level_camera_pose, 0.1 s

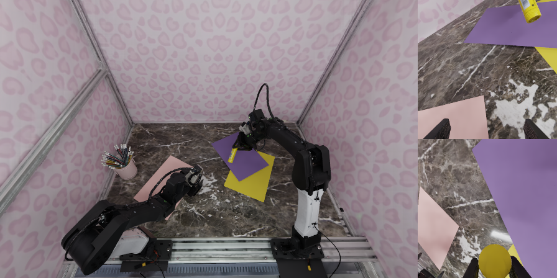R 152 715 550, -55 83 13, 83 55 3, 25. L -55 753 403, 46 45 77, 76 25 -60, 70. Camera 847, 1 76 65, 100 -1 0
R538679387445583513583555503025 L486688351546545577576525440070

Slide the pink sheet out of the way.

R558675395451581532587547513000 L475698345549570552558518421082
